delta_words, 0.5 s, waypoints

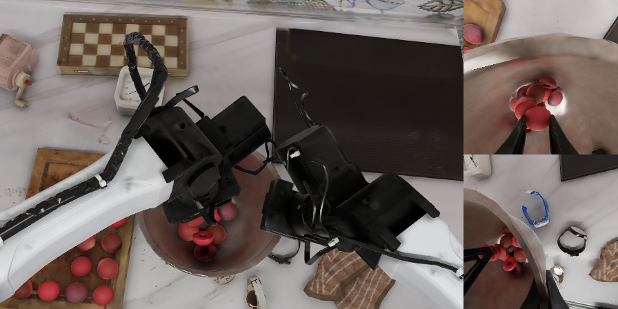R 123 704 240, -26 92 29, 94 31 -15, 8. L 15 717 263, 10 98 15, 90 -15 42, 28. Camera 863, 8 90 42, 100 -8 0

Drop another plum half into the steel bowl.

R close 8 L up 13 away 2 tipaway 3 tipright 1 close 1
